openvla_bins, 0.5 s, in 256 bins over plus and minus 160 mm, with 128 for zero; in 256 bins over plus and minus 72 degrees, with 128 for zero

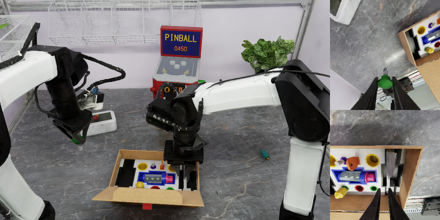R 48 172 790, -1 78 62, 100 6 -5, 18. L -240 75 773, 5 77 64, 84 32 -44, 27. Camera 678, 0 -81 -58

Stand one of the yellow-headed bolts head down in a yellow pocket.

77 125 118 127 138 137 78 128 128 128 128 128 128 47
